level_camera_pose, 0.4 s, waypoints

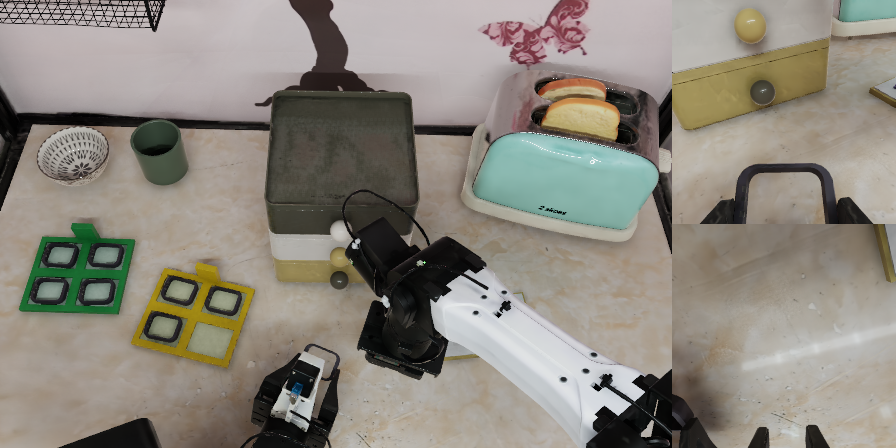R 88 774 280, -7 100 1, 94 7 -32, 21. L -14 805 277, 36 24 90, 92 7 -38, 49. Camera 867, 1 84 54, 100 -2 0
R522693320493600501594507468021 L496701319536524590592507462049

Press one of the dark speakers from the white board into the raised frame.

R537692327496590543599510488021 L477700325528541587594504467034
